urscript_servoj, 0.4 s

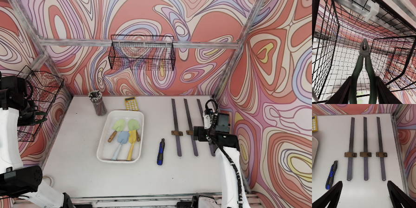R joints -11 67 66 -51 -6 -8, 309 -344 235, 61 -1 -79, -1 -100 0, 89. L joints 17 98 124 -91 -21 -87, 318 459 344, 28 45 -85, 89 21 40, 49. Camera -77 -74 910, 64 -4 -76, -3 -100 3
servoj([-0.1856, 1.1687, 1.1456, -0.8916, -0.1061, -0.1416]) # right
rq_move(9) # right
servoj([0.2891, 1.7116, 2.1710, -1.5950, -0.3676, -1.5118]) # left
rq_move(119) # left

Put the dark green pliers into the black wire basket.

rq_move(7) # right
servoj([0.2891, 1.7118, 2.1716, -1.5954, -0.3664, -1.5118]) # left
rq_move(76) # left
